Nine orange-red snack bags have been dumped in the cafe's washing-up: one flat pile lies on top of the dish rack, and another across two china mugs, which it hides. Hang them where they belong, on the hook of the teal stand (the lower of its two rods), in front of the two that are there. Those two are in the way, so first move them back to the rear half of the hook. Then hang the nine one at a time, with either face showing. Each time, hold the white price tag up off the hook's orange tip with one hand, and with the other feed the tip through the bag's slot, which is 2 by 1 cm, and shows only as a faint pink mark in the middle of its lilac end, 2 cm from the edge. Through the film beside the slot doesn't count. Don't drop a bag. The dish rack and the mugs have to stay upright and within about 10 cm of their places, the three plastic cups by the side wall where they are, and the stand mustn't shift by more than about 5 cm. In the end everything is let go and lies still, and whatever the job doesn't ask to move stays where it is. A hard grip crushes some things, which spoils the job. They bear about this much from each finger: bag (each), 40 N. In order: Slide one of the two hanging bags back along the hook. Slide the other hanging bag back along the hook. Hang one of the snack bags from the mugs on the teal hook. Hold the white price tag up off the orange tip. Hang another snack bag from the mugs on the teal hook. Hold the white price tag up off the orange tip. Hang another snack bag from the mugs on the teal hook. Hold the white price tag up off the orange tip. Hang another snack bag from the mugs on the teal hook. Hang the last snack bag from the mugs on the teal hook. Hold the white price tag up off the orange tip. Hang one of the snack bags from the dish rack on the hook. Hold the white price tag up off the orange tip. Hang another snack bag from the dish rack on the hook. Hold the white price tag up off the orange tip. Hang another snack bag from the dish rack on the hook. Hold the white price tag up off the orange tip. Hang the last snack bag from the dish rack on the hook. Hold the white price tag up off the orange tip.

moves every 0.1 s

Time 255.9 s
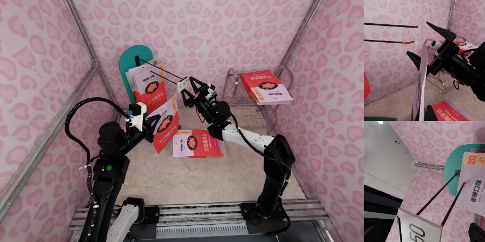C550 R503599389441447561463585538093 L477607348565498576576493436004

R500467495508499506500
R498471496507499505500
R505478490505499504500
R512483484503500502500
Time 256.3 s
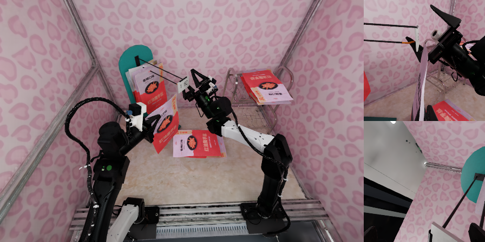C550 R503591389444441558459581542093 L477607348565498576576493436004

R511488483
R516485478503499502500
R518481476503499502500
R518483475503500502500
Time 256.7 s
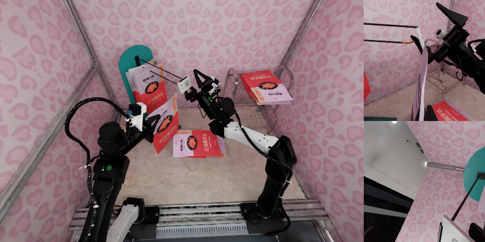C550 R505589386444441557459580543093 L477607348565498576576493436004

R515484479503499502500
R513485481496500496494
R511486482489500491494
R507488486484500485488
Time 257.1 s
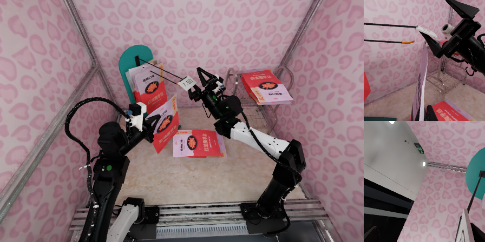C550 R509585382442445560462584539086 L477607348565498576576493436004

R504490491482500483488
R501494496484500485488
R497504499486500486490
R496512500490500489493
